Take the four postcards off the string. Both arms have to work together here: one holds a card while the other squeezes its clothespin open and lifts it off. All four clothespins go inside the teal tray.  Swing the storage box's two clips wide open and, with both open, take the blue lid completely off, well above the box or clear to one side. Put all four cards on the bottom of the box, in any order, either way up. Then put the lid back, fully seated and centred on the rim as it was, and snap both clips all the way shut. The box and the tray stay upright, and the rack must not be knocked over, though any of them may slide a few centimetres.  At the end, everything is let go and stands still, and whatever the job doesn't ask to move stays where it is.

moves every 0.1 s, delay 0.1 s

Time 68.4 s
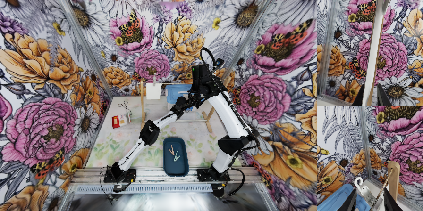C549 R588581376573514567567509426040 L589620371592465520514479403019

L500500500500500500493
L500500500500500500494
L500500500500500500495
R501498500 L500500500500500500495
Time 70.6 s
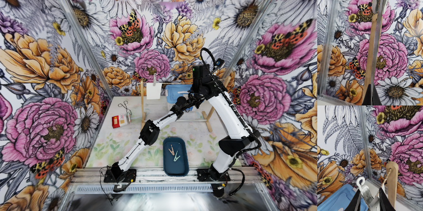C549 R588581376573513567567509426026 L589620371591465521514479403002

R500500500500500500493
R500501501499500500493
R500501501499500500493
R499502501499500500493
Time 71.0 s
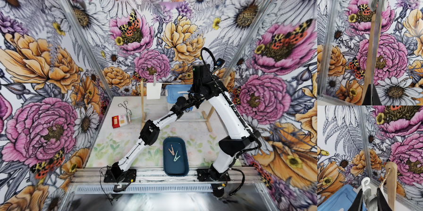C549 R588581376573513567567509426020 L589620371591465521514479403002

R499502501500500500493
R499503502499500500495
R499503502499500500495
R499503501499500500507
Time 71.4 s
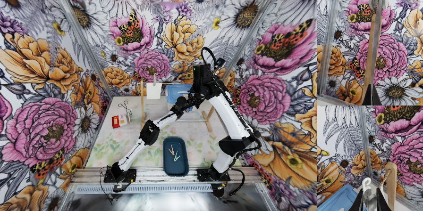C549 R588580376572513568567510426019 L589620371591465521514479403002

R499504502
R499504502
R499504502
R499503502
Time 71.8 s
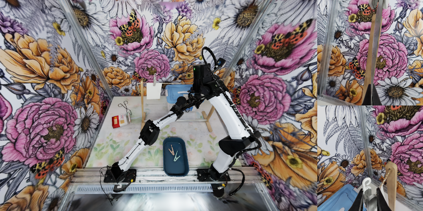C549 R588580376572513568567510426020 L589620371591465521514479403002

R500502501
R500502501
R500502501
R500502501
R499502501
R499502501
R500502501
R500502501
R500502501
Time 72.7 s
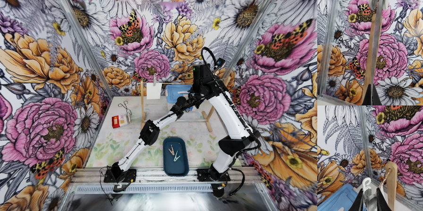C549 R588581376573513568567509426020 L589620371591465521514479403002

hold
hold
hold
hold
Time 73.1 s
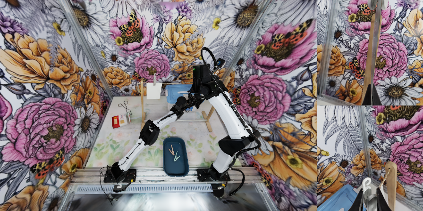C549 R588581376573513567566510426020 L589620371591465521514479403002

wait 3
R498500501500492499500
R497499501500484499500
R496497502499477499500
R495495505498473498500
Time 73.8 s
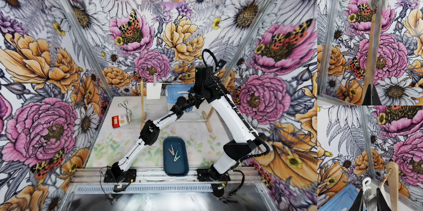C549 R588581375568512573571514431020 L589620371591465521514479403002

R494491505497480497500
R495486504498487497500
R495479503499493497500
R498470501500496498500
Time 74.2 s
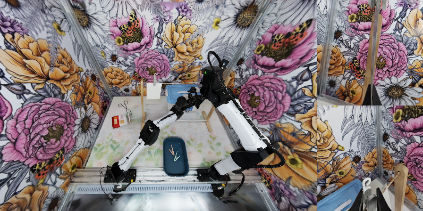C549 R587581377554514583583510445019 L589620371591465521514479403002

R500462498502498499500
R503459495503499500500
R505470493
R505481493
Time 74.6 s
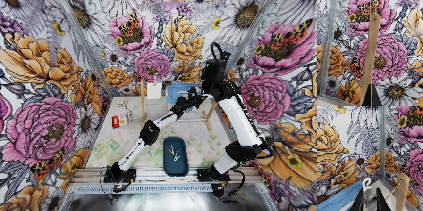C549 R586572378551513585584510447019 L589620371591465521514479403002

R505490494
R504490496
R504487495
R505485495504501500500
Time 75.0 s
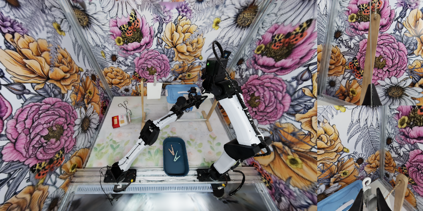C549 R586573378551515585585508447019 L589620371591465521514479403002

R505485495504501501500
R504489496503501501500
R502494497
hold
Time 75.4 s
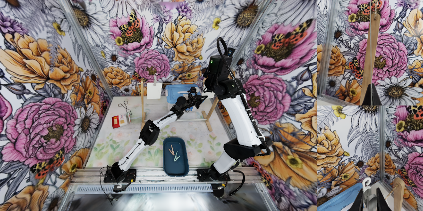C549 R587568377551513585584510447019 L589620371591465521514479403002

R500502501
R500502501
R500502501
R500502501
R500502500
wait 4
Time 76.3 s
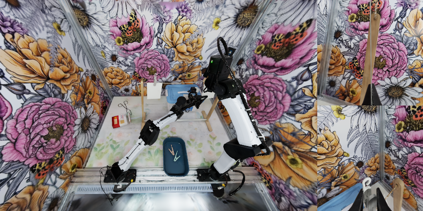C549 R587568377552513585584510447019 L589620371591465521514479403002

hold
hold
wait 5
R500496488 L500508500
R500492477 L500515500
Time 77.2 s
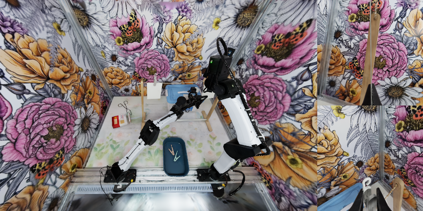C549 R587569377552513584584510447019 L589620371592465521514479403002

R497501467497499502500 L498519503504497504500
R493507458496496504500 L496516506508493507500
R496504464498497505500 L495505505509494506500
R496512468496497506500 L492492505512492507500
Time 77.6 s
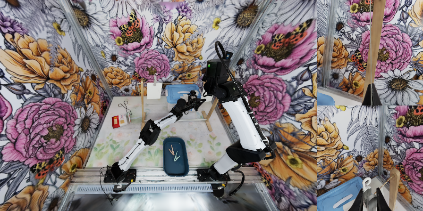C549 R584573370550518585585506448019 L589631372593472522517481403002

R493520472495496507500 L490480506515491507500
R491523476494496505500 L489477505514491507500
R490525474493495506500 L486472507516489507500
R489524473493495508500 L484470509517488509500
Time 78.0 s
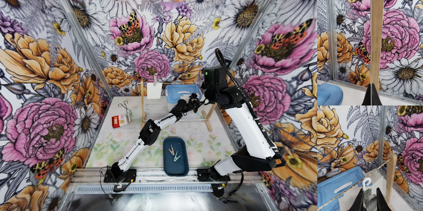C549 R582580364547526585587504451019 L590636373595480525523492403002

R490521475494495508500 L484469510516489507500
R489525474493495508500 L483471512516488508500
R489528473492494509500 L481475513517487510500
R490525475493495508500 L482478512514489509500
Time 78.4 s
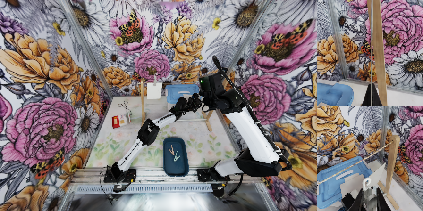C549 R578589358542535584589504454019 L588636375595487530531507405002

R489525475493495509500 L482476511515488510500
R488527474492495509500 L482475512516488510500
R489524476493495508500 L482474510515489509500
R489526475492495508500 L481473510516489509500
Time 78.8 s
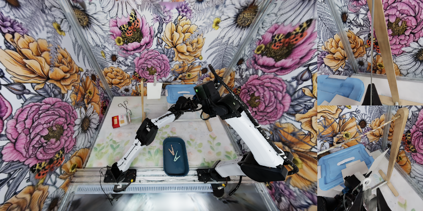C549 R574598352536545582591504458019 L586638378593495536536523410002

R488528473491496509500 L480474511516488511500
R489524476492496508500 L481474510514489509500
R489526475491496508500 L481474510515489510500
R488528474491497508500 L480475510516488511500
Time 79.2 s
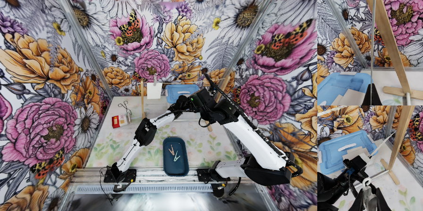C549 R569608346530554578592505462019 L583639380590502543539538416002

R490524476492497508500 L482475509515490509500
R489525475491497508500 L482474508515489510500
R489527474490497508500 L482474507516489511500
R490523476492498507500 L483472505514490509500
